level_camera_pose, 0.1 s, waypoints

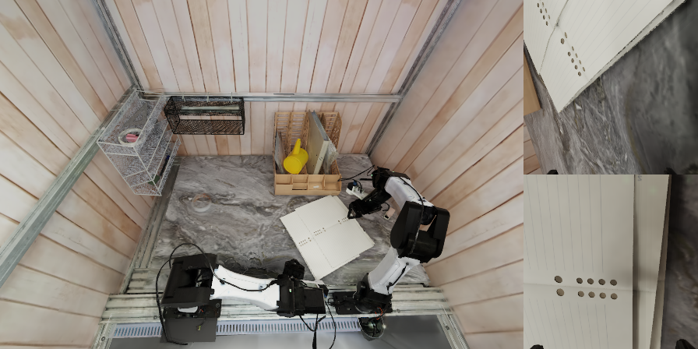R 415 802 439, -24 97 0, 90 22 39, 77. L 120 795 213, 23 68 69, -18 73 -66, 58. Camera 884, 1 77 63, 100 -1 0
R604700360476597500590522539077 L530699303523568569482573434058

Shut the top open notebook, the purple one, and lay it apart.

R604703361474596487587529541074 L537705295523567571477574437058
